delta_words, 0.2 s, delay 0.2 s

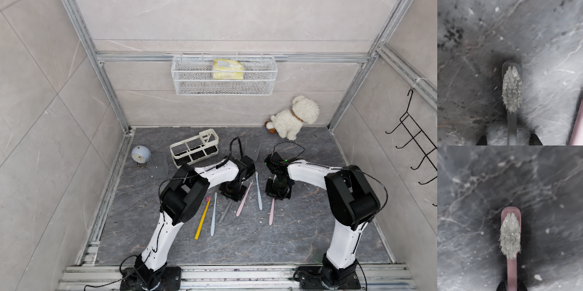R 255 872 433, -1 100 2, 95 1 -30, 10. L 68 872 429, 1 100 0, 88 -1 -48, 28. Camera 885, 1 77 64, 100 -1 0

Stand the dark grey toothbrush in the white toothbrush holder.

R right 3 up 37 away 2 tipaway 5 ccw 1 tipright 1 close 10 L right 3 down 3 away 2 ccw 1 open 1
